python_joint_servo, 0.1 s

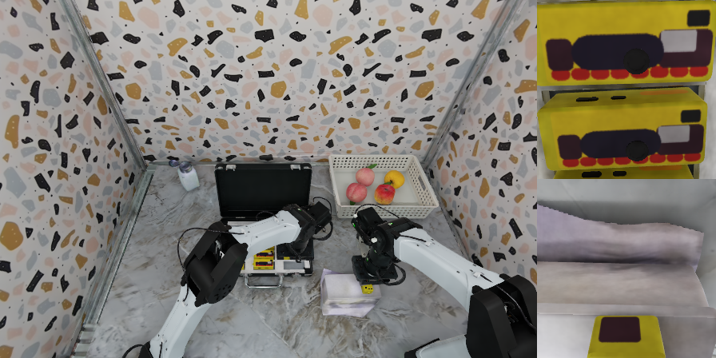R joints 21 83 56 -62 -1 18, 218 -219 81, -1 0 -100, 5 -100 0, 25. L joints -49 130 104 -58 -9 -48, 323 -27 30, 19 2 -98, -1 -100 -2, 61. Camera -126 47 873, 67 0 -74, 1 -100 0
right.servo_j([0.361, 1.455, 0.969, -1.088, -0.019, 0.319])
right.gripper.move(0.025)
left.servo_j([-0.863, 2.272, 1.816, -1.008, -0.161, -0.836])
left.gripper.move(0.061)

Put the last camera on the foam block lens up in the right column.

right.servo_j([0.368, 1.405, 1.059, -1.180, -0.049, 0.300])
right.gripper.move(0.014)
left.servo_j([-0.866, 2.261, 1.839, -1.044, -0.161, -0.839])
left.gripper.move(0.072)
